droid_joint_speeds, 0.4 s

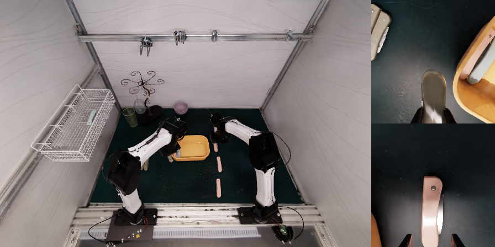R joints 23 122 94 -55 3 23, 407 -143 51, 16 0 -99, 0 -100 0, 37. L joints -33 100 83 -72 -14 -64, 290 161 127, 14 19 -97, 51 -85 -10, 20. Camera -124 68 879, 64 -1 -77, -1 -100 0

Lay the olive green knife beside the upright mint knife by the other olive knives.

[0.00, 0.00, 0.00, 0.00, 0.00, 0.00, 0.61, 0.13, -0.29, -0.48, 0.14, -0.01, -0.30, 0.83]
